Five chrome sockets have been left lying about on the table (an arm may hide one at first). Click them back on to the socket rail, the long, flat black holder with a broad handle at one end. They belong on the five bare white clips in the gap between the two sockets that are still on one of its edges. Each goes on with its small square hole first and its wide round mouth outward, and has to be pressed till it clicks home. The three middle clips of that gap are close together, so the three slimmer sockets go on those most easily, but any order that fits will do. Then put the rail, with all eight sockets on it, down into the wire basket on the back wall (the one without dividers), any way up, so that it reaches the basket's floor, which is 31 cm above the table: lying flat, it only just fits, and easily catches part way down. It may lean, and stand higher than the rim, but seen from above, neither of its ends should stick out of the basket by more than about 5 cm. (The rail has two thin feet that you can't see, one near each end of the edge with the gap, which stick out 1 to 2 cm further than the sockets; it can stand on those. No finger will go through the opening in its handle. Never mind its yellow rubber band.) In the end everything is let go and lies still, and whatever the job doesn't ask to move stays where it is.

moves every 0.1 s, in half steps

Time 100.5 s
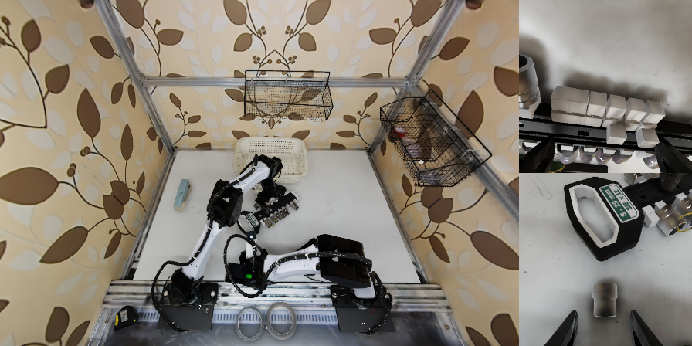C551 R493714318490570570599500514044 L516716369521595476569503573089

R501534498 L504534489495504503500
R501532498 L504534489495504503500
R500526500 L504534489495504503500
R500520500 L504534489495504503500
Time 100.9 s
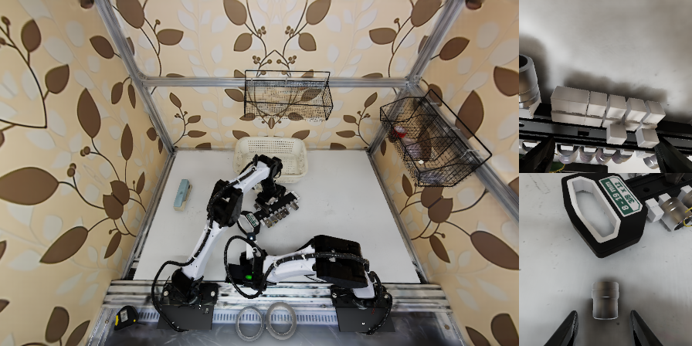C551 R493717318490570570599500514044 L516716369521595476569503573089

R503518499 L504534489495504503500
R503518499 L504534489495504503500
R504518499 L504534489495504503500
R504514499 L504534489495504503500
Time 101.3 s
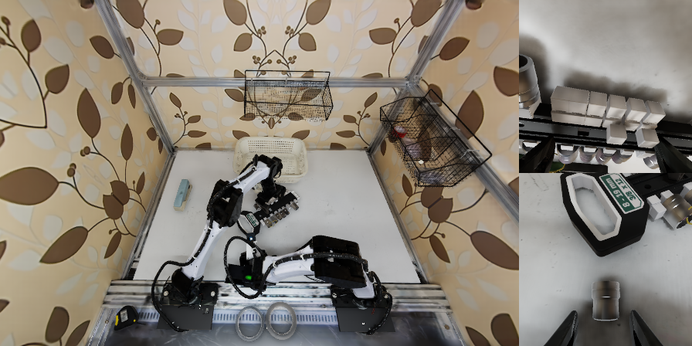C551 R493718318490570570599500514044 L516716369521595476569503573089

R503508499 L506534489495504503500
L504534489495504503500
L504534489495504503500
L504534489495504503500
L504534489495504503500
L504534489495504503500
L504534489495504503500
